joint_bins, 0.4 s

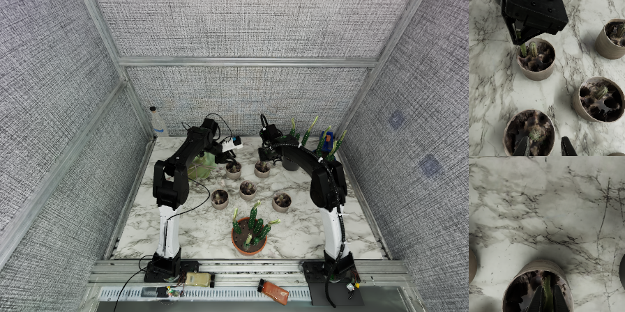R joints 24 128 111 -46 3 11, 503 -90 102, 44 13 -89, 22 -97 -3, 9. L joints -15 125 113 -60 42 64, 442 71 161, 5 -71 -70, -100 -7 0, 28. Camera -134 70 876, 64 0 -77, 0 -100 1

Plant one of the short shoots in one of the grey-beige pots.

128 131 126 133 128 128 14 128 128 128 128 128 128 77
